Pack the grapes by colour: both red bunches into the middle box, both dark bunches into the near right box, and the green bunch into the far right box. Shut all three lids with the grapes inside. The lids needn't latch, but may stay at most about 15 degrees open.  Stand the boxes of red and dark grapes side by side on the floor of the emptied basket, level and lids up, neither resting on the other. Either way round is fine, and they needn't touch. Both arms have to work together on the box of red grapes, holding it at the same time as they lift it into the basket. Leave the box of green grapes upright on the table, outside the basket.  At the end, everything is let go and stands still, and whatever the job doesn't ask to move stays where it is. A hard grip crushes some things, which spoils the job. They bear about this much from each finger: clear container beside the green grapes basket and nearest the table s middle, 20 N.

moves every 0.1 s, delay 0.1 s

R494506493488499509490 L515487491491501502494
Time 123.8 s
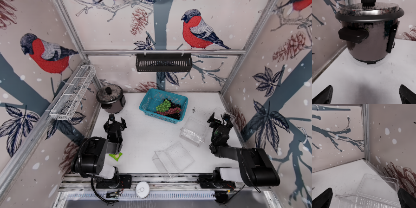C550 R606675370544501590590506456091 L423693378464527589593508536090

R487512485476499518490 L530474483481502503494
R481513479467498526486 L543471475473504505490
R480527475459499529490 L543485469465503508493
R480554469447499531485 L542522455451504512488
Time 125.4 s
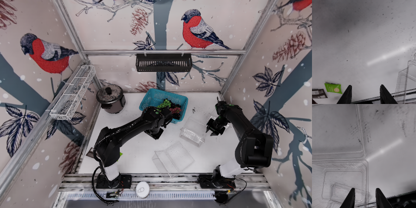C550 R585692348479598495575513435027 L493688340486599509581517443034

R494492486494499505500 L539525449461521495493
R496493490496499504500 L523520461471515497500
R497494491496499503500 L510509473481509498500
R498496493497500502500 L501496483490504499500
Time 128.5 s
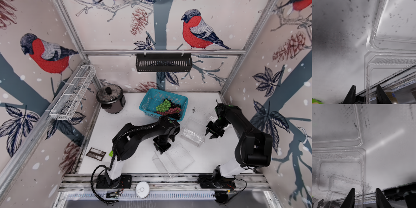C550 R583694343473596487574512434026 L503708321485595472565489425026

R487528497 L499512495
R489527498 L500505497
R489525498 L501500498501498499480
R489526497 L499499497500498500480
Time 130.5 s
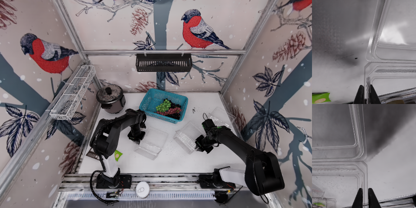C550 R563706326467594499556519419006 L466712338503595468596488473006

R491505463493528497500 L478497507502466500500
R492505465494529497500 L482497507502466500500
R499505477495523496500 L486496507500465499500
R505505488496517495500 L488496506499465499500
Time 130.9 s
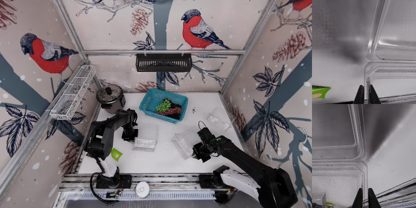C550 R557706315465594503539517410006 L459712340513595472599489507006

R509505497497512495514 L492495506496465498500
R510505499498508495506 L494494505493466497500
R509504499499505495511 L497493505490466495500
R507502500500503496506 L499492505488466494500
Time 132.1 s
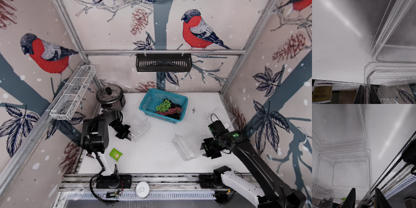C550 R566683316471595508525516404027 L456709345551582472557493582006

R483477529512463496508 L506504491517493520500
R476485541517456496506 L505504495522494525500
R474491549521452495508 L501504503525493527500
R472491555525451496506 L499504507525493528500
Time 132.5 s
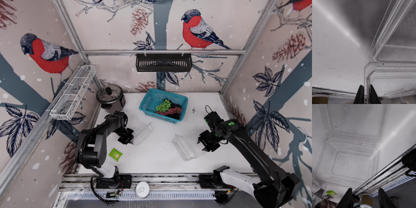C550 R561678323473596503555518418036 L461710339537592486556490582006

R471492559526450496508 L498503508525493529500
R471492560527449496506 L497501509526493530500
R470491561527449495508 L496500509527492530500
R470491561527448495506 L494499509528491530500
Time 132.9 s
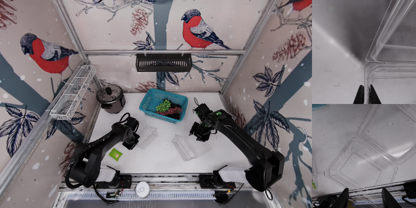C550 R554678338476597507586525456046 L464712336513599507561487578006

R469490561527448494508 L494499510530491530500
R469490561527448493506 L493499509530491530500
R469490560526448492508 L491500508528491527500
R469490559526448491506 L489500509526491525500
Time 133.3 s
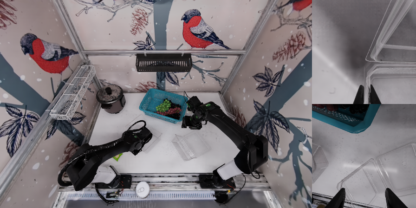C550 R546678354477596514597523505056 L468713335487594531565485574006

R469491559525448490508 L488501508522492521500
R469492558524448489506 L488500506519493518500
R469492558524448488508 L488500505513494512500
R469492556523448487506 L488499504508496508500
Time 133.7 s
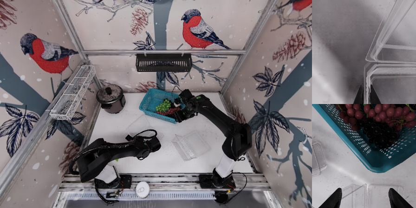C550 R538678371478595521585508552066 L468713336470582548566481573006

R469492555523448486508 L489498503504497506500
R469492554522448485506 L490498503503498506500
R470496552521449484508 L490498503502499506500
R471499550520449483505 L490498503502499506500
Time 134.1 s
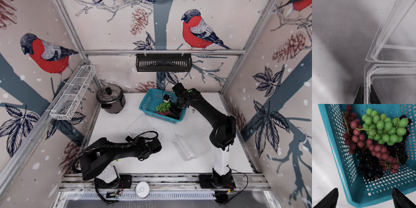C550 R529677388479593530551484584076 L467714336468581550564480574006

R472512548519449481508 L492498502502500505500
R472522547518449480506 L493498502501500504500
R481520530513463485500 L495498502501500503500
R488511515508476490500 L497499501
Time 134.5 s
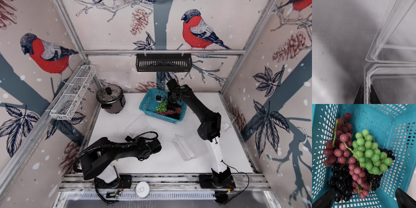C550 R521682404480591536506464593084 L466713337464579551564481574006

R494499504505486496500
R493492504505491499500
R493493504504494501500
R493493504503495501500
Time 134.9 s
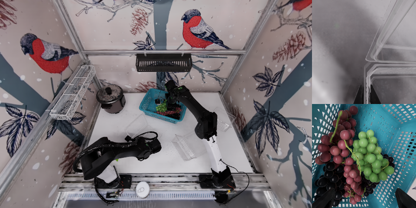C550 R521685405482592536491462592084 L465713337463578551564482574006

R493493504503496502500
R494495504502498502500
R497503501
R497504500
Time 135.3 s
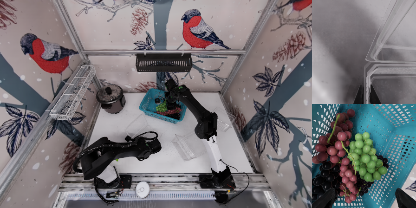C550 R520682407480590538488459590084 L465713337463578551564482574006

R498504500
R498504500
R498503500
R499502500
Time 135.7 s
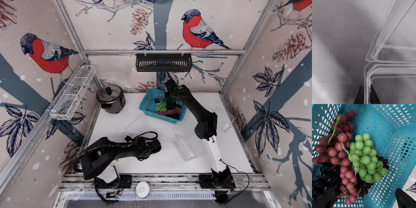C550 R519683406479590538488459591084 L465713337463578551564482574006

hold
hold
hold
hold
R496512507502499498500 L501500500500500500514
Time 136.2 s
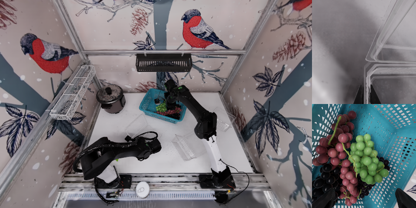C550 R519683406479591537487460591084 L465713337463578551564482574006

R490524514504497496500 L501500500500500500506
R488533519505497494500
R488539522506497493500 L501500500500500499504
R490536524507497494500 L501500500500500499508
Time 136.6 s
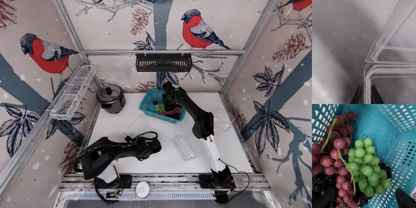C550 R516692409480591537484459590084 L465713337463578551565482574013

R495519521507499496500 L501500500500500499505
R497514521506500498500
R497513521505500498500
R497519521504500498500 L505490494
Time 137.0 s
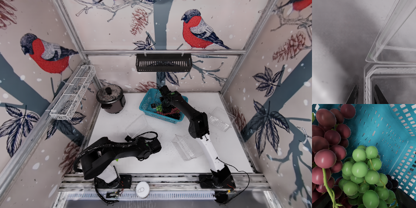C550 R512701414482590540481457588084 L465713337463578551565482574019

R500527518502500497500 L510480487
R505523509500501496500 L515468481500505499500
R508514504500501496500 L518461479501509498500
R509505503500501497500 L509469483500507499500
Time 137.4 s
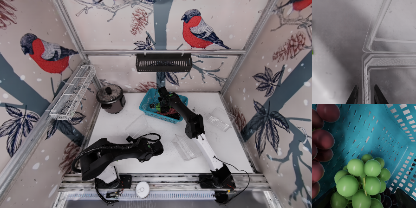C550 R510707419481589542481454587084 L469708333466578553568482571019

R509504502500501497494 L504473485499509501500
R509503502500501497494 L503477487499511502500
R509503502500501497488 L505476488499513501500
R507502501500501497488 L506480492499511500500
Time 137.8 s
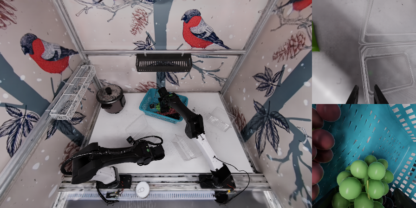C550 R510708419481589542481455587077 L471701329472578556575481563019

R505501501500500498488 L505482494499510500500
R505499501500501498488 L505484494499509501500
R504499502501501498488 L506484494500510500500
R504499502501501499488 L506485495500509500500
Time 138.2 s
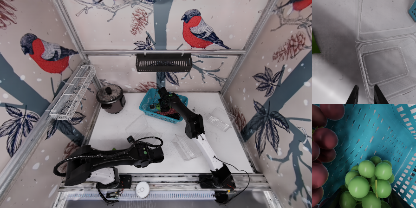C550 R510709419482589541480456587060 L472697326477578558581482556019

R503500502501501499488 L506485495500508499500
R502500502500501500488 L506486496500507500500
R502498501500501500488 L506485496500507499500
R502498501500501500488 L505487497500506499500
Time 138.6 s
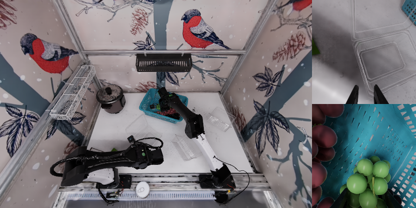C550 R510709419483589542479455587043 L474695325481578560585483550019

R502501500500500500488 L504489498500505499500
R500501500499500501488 L504491499500503499500
R499500499499500501488 L504492499
R499499500500500501488 L504493499
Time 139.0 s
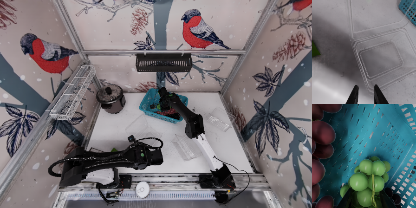C550 R511709419484589542479455587033 L474693324483578560587483547019

R498499500500500501488 L504493499
R498499500500500501494 L503494500
R498499500500500501494 L502496500
R499498500500500501494
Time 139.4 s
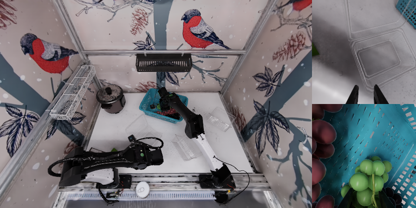C550 R511709419484589542479455587032 L475692324484578561587482546019

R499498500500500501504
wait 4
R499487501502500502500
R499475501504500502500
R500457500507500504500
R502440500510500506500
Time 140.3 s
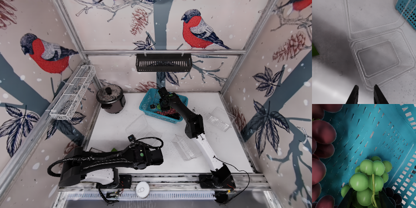C550 R511709419484589542479456587032 L475691324484578561587482545019

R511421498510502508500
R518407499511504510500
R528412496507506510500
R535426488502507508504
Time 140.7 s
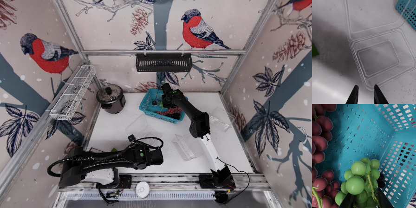C550 R516692418481586548484449585028 L475691324484578561587482545019

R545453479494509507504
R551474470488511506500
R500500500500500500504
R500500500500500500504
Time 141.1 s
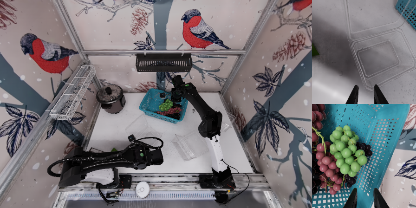C550 R533677416482586548499451587019 L475691324484578561587482545019

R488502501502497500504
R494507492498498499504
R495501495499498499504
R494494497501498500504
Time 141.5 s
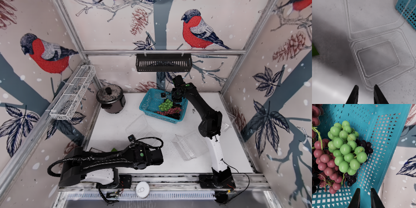C550 R531679417482586549498450587012 L475691324484578561587482545019

R495494497501498500504
R495497497500498500504
R496498497500498500504
R496498497500498500504
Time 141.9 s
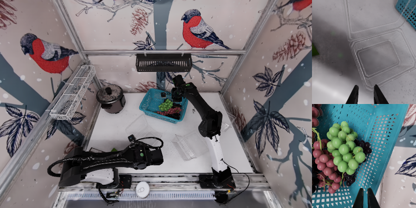C550 R531678417482585549498450586004 L475691324484578561587482545019

R496498497500498500504
R496498497500498500504
R497498498
R499498499
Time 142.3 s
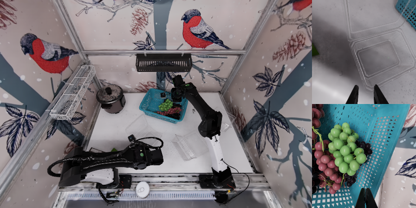C550 R530678417482585549496450586000 L475691324484578561587482545019

R500498500
R500498500
R500498500
R490502494503507497530
R481506489505513494530
R472510483506518492540
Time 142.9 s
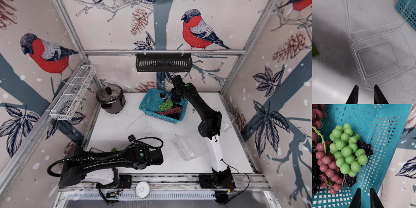C550 R529679416484586549496450587020 L475691324484578561587482545019

R469506484509521491531
R478506491510523492540
R488513498510525491529
R499529508506522492521
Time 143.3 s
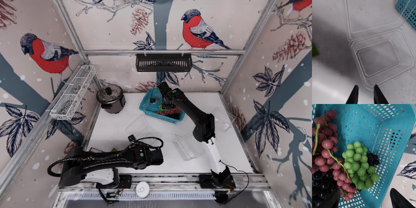C550 R514680407495583555502445583075 L475691324484578561587482545019

R507546513502519491509
R514554517499514492500
R515552519499510493500
R514544520500507496500
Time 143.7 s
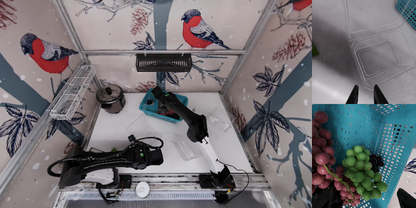C550 R512689409507582557509443582089 L475691324484578561587482545019

R513539523502506497500
R513537523502505498500
R512539521501504497500
R511534515500503497500
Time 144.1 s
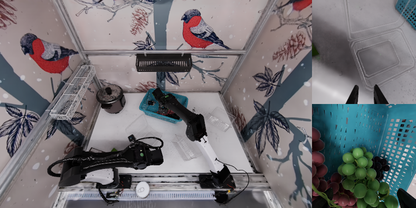C550 R514696414509582557511442581089 L475691324484578561587482545019

R510531513500503497500
R509528512500502497500
R509528513500502497500
R509527511499502497500
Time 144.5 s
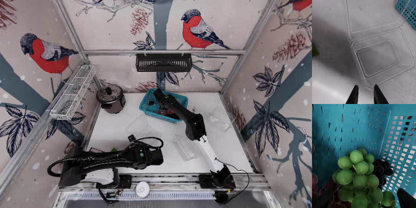C550 R515701417509581558512442580089 L475691324484578561587482545019

R509525510499502497500
R510523510500502497500
R511525510499502497500
R511527511499502497500
